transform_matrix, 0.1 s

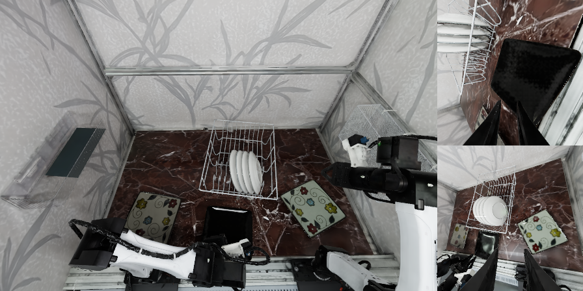R 207 -282 350, 60 25 -76, 0 -95 -32, 40. L 83 52 112, 66 -25 -71, -75 -23 -62, 25. Camera -114 66 876, 64 -1 -77, -1 -100 0
right matrix: 0.799 -0.004 0.601 0.207 -0.194 -0.948 0.252 -0.282 0.569 -0.318 -0.758 0.350; gripper: 0.040
left matrix: 0.012 -0.750 0.662 0.083 -0.941 -0.231 -0.245 0.052 0.337 -0.620 -0.708 0.112; gripper: 0.025

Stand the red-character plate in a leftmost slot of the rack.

right matrix: 0.799 -0.003 0.602 0.207 -0.193 -0.948 0.251 -0.283 0.570 -0.317 -0.758 0.350
left matrix: 0.310 -0.834 0.457 0.128 -0.836 -0.468 -0.287 0.045 0.454 -0.293 -0.842 0.134; gripper: 0.035
